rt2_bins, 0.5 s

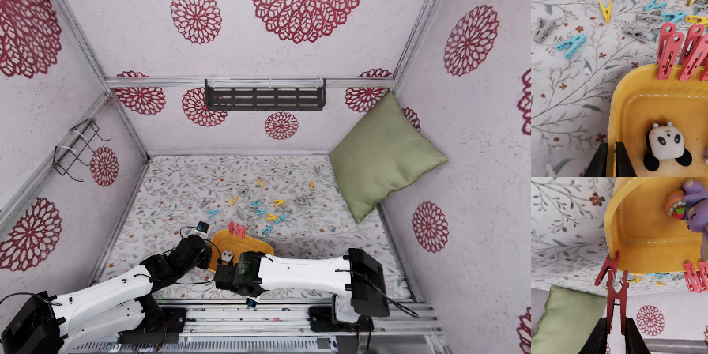R 142 -70 153, 60 -22 -77, 40 92 5, 15. L 220 152 70, 65 -23 -72, -34 -94 0, 7. Camera -127 -61 883, 64 0 -77, -1 -100 0

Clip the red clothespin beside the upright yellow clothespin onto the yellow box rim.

0 128 128 122 128 128 128 226 128 128 128 128 128 128 249
